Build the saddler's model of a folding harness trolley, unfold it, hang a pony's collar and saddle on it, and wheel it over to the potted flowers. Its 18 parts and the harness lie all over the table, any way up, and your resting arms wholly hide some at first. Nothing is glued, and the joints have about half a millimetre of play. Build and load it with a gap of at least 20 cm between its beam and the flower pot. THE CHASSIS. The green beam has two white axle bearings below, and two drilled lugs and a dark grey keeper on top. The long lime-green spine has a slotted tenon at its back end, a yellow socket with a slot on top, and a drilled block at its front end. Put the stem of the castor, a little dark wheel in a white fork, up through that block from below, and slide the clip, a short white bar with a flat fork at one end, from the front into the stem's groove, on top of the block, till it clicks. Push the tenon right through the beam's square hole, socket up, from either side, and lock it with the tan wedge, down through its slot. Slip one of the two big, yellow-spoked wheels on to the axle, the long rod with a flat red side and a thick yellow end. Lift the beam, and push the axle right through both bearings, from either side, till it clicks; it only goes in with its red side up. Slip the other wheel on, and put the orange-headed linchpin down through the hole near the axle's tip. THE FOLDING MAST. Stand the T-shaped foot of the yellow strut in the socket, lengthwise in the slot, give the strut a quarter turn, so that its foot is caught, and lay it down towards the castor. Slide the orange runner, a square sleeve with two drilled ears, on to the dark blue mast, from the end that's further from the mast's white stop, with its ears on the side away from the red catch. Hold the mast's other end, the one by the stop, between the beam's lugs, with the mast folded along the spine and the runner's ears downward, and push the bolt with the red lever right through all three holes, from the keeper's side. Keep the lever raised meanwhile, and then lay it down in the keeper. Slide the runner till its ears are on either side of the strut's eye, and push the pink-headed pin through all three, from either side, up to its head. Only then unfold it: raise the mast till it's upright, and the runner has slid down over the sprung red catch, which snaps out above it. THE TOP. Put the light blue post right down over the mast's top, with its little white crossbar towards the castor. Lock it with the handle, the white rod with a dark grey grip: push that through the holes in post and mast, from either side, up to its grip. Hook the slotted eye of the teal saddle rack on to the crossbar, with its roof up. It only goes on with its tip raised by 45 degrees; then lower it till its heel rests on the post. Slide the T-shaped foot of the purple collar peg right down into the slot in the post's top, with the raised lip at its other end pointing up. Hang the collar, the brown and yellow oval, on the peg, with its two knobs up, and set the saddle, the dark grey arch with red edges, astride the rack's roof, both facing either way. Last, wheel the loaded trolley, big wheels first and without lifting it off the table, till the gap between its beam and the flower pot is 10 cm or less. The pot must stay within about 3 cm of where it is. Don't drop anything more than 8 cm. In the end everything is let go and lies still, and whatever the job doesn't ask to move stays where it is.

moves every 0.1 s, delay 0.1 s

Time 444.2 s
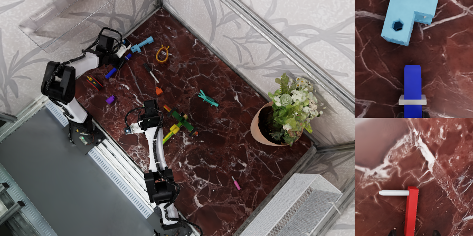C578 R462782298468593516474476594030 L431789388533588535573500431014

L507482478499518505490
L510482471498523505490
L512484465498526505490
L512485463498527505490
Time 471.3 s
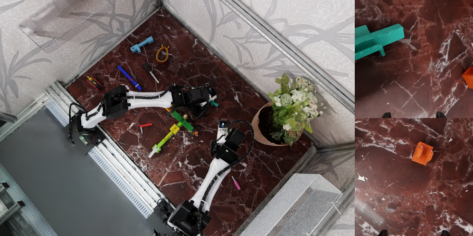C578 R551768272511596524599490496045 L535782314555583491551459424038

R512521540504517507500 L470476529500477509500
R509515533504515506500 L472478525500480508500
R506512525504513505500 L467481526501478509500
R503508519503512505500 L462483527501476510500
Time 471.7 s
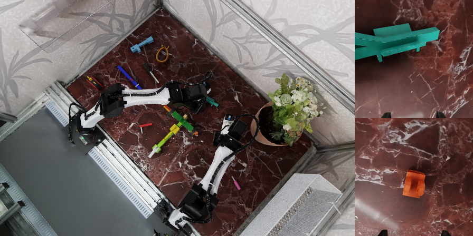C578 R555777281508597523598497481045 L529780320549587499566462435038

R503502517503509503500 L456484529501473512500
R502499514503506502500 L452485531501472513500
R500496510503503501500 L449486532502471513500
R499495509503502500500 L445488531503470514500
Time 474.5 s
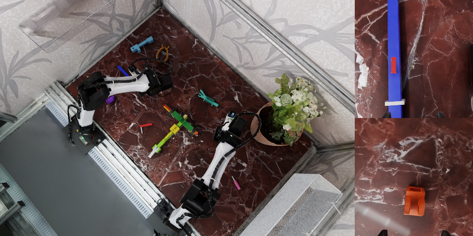C578 R555778285507596525596501471045 L453783354461578548576498565038

L474492504506496510500
L475493505506496510500
L477493504505497509500
L480492504505498509500
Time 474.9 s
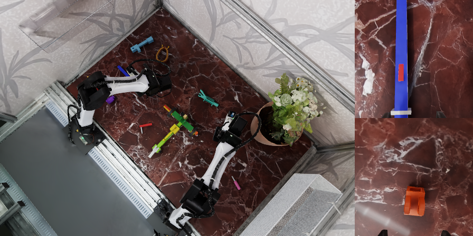C578 R555778285507596525596501471045 L450784354458576549574497567038

L482491503504499509500
L483490503504499509500
L483490502503499509500
L483491502503499509500
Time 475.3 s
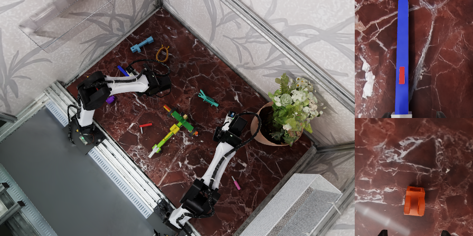C578 R555778285507596525596501471045 L450784355458575550573496568038

L483492501502499508500
L485493500501499507500
L489495499500500506500
L494496498499500504500
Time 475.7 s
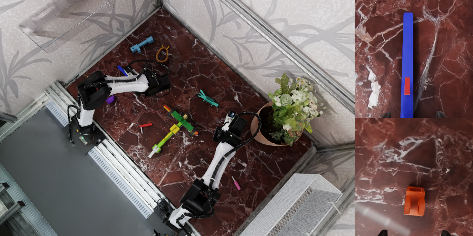C578 R555778285507596525596501471045 L447782356453572552573498569038

L498498498
hold
L502500500
L503500500
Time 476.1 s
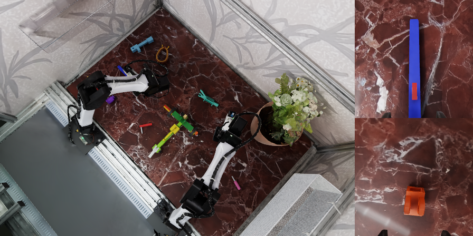C578 R555778285507596525596501471045 L445781355451570551573501569038

L503500500
L503500500
L503500500
L503500500
L502501500
hold
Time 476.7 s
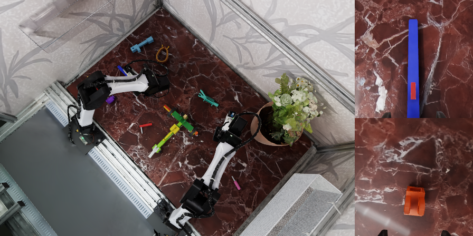C578 R555778285507596525596501471045 L445781355451570551573501569038

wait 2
R501511501500504500500 L499504502
R501521503500508500500 L497506504
R501529504499509500500 L495508505
R500532503498509500500 L493511506
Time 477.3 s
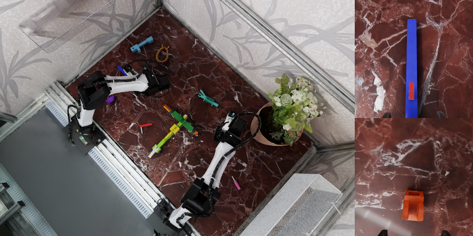C578 R556781286508596526595501468045 L446781356451571551572500569038

R501527504499506499500 L492512505
R503521505500504498500 L492512506
R503515504501503498500 L493512506501501501500
R503512503 L492512507
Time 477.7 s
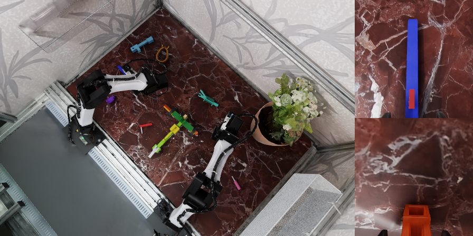C578 R556789288508597525593501464045 L444784358451571551572500569038

R501508501 L493512507
R500506500 L492512508
R499504498 L492511509
R499504497 L492510509
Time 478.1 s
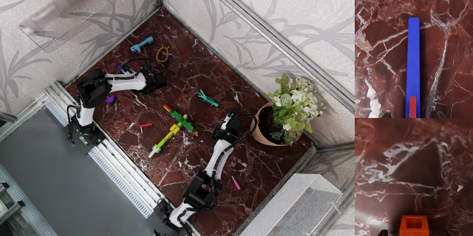C578 R556791289509596526593501463045 L442787359451572550572500570038

R498504497 L494507508
R498504497 L494507507
R498503497 L493508507
R499502498 L493507506
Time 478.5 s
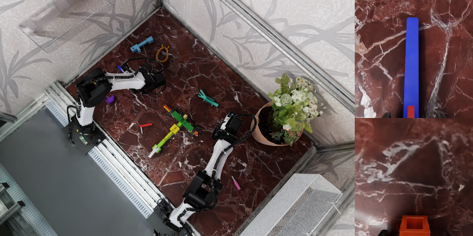C578 R556791288510596525593501462045 L441789360452572550572499570038

L493506506
L494505506
L494505505
L494503504
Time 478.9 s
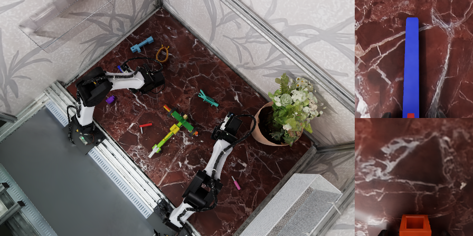C578 R556792288510596525592500462045 L440790361452572550572499570038

L495502504
L495502503
L495502503
L495502503
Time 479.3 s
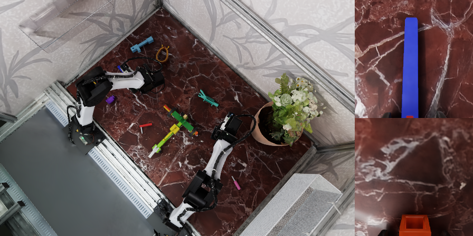C578 R556792288510596525592500462045 L440791362452572551572499569038

L495501502
L497500502
L499500501
hold
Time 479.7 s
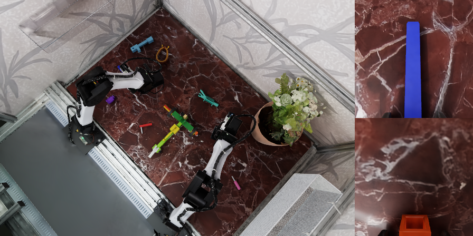C578 R556792288510596525592500462045 L439791362451570552573500569038

hold
R500499500500500500460 L500500499500500500462
R500499500500500500460 L500500499500500500462
R501499500500500500475 L500500499500500500484
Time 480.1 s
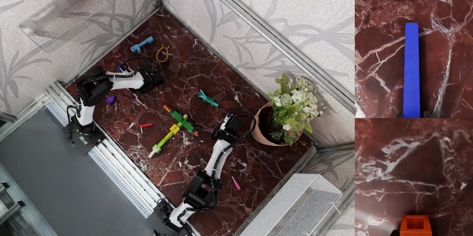C578 R556792288510596525593500462023 L439791362451570552573500569015

R501499500500500500480 L500500499500500500487
R501499500500500500480 L500500499500500500487
R500499500500500500480 L500500499500500500487
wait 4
R500494500 L500495500
R500489500 L500489500
R500484500 L500484500
R500479501 L500479500
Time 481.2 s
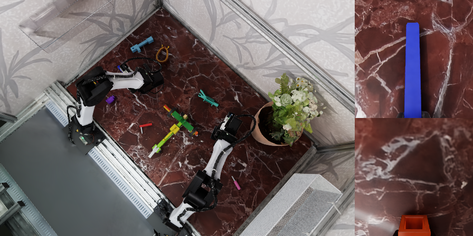C578 R556792288509597524593501462021 L438791362451570552573501569014

R502479502 L503474500498501498490
R502481504 L506469499497501497490
R502483503 L509469495491504495490
R503484504503500498490 L510473491484507494490
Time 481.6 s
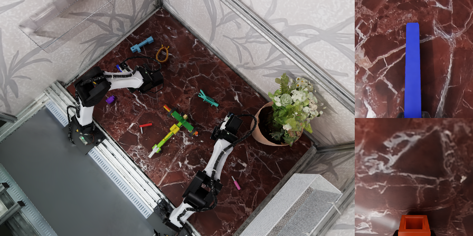C578 R555791287508597522592501462021 L438787362450570551573503568014

R503484505503500498490 L511477484478509494490
R503483505503500498490 L512478481475510493490
R503484505503500498490 L514478478474512492490
R502487504503500498490 L514477475474513491490
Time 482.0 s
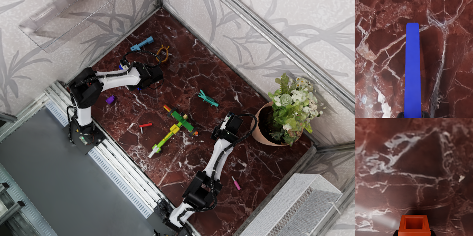C578 R555789287508597523592501462021 L441782359456580541579512561014

R501493502 L515475473474514490490
R501498501 L516474472474514490490
R501499498502497498490 L517473470475515489490
R502497496504494496490 L518473468475516488490
